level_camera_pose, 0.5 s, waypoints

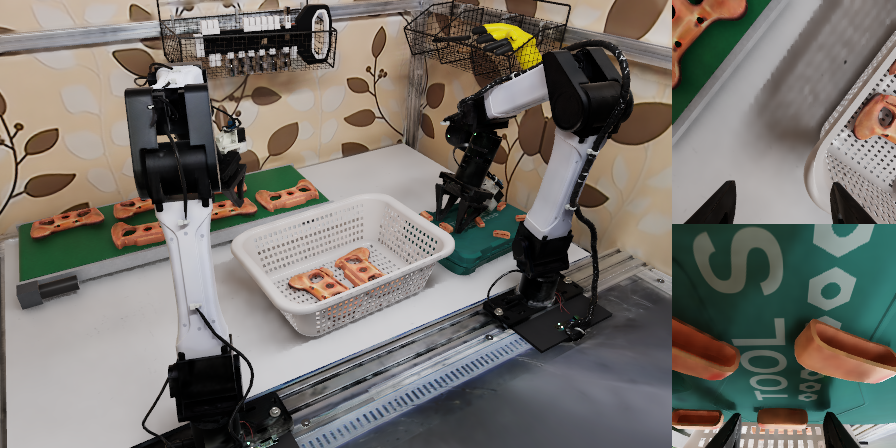R 233 561 925, -33 92 -20, 51 -1 -86, 52. L -210 464 849, 20 95 22, 92 -11 -37, 58. Camera 634, 0 52 85, 100 1 0
R558640481467592480551499414052 L448616462520595522592489463058

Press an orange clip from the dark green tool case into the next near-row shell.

L404626478493596528596499529059
